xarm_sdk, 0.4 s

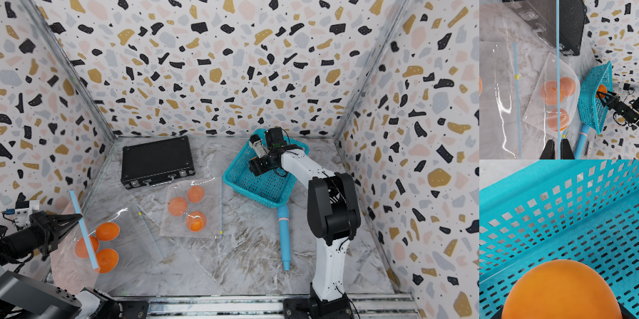R 496 -154 92, 46 30 -83, 54 -84 -1, 70. L 206 385 220, 75 -45 -49, 31 -41 86, 3. Camera -57 -55 792, 64 -2 -77, -1 -100 2
right.set_servo_cartesian([496.2, -153.7, 91.6, -179.2, -33.5, 31.9])
right.set_gripper_position(627)
left.set_servo_cartesian([205.7, 384.6, 219.6, 119.7, -9.5, 53.3])
left.set_gripper_position(26)

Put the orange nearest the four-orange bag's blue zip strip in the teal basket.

right.set_servo_cartesian([514.3, -160.8, 61.3, -179.6, -35.0, 30.1])
right.set_gripper_position(584)
left.set_servo_cartesian([205.8, 384.9, 219.7, 119.7, -9.6, 53.3])
left.set_gripper_position(0)
